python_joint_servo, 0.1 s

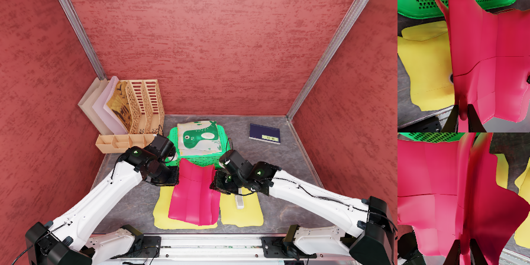R joints 51 81 62 -40 -14 62, 189 -7 153, 12 53 -84, -9 -84 -54, 9. L joints -27 73 65 -68 16 -22, 200 148 174, 9 -35 -93, -12 -93 34, 9. Camera -54 59 797, 63 -1 -77, 0 -100 1
right.servo_j([0.889, 1.420, 1.078, -0.701, -0.243, 1.074])
right.gripper.move(0.009)
left.servo_j([-0.475, 1.270, 1.136, -1.185, 0.275, -0.393])
left.gripper.move(0.009)

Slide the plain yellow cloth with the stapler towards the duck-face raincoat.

right.servo_j([0.707, 1.258, 1.016, -0.801, -0.338, 0.865])
right.gripper.move(0.000)
left.servo_j([-0.675, 1.393, 1.179, -0.986, 0.265, -0.695])
left.gripper.move(0.000)
